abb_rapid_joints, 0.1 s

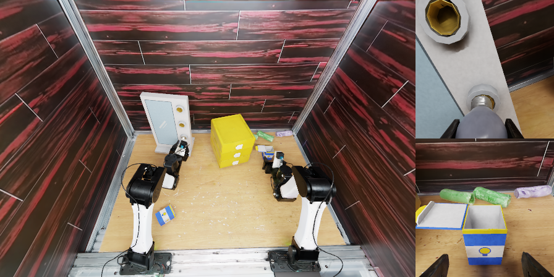R joints -3 124 38 77 0 1, 481 -324 67, 98 -4 -17, -5 -100 -1, 68. L joints -13 125 54 72 -4 20, 538 191 141, 99 -16 3, -14 -93 -34, 42. Camera -76 60 882, 66 -2 -75, -2 -100 1
T_ROB_R: MoveAbsJ [-2.9,123.9,38.1,76.8,0.0,0.6], vmax, fine, tool0;
T_ROB_R: g_MoveTo 68.1;
T_ROB_L: MoveAbsJ [-13.2,124.8,54.3,72.0,-4.0,20.0], vmax, fine, tool0;
T_ROB_L: g_MoveTo 41.9;

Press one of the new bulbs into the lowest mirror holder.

T_ROB_R: g_MoveTo 68.3;
T_ROB_L: MoveAbsJ [-12.9,125.0,54.3,70.8,-3.8,20.2], vmax, fine, tool0;
T_ROB_L: g_MoveTo 34.6;
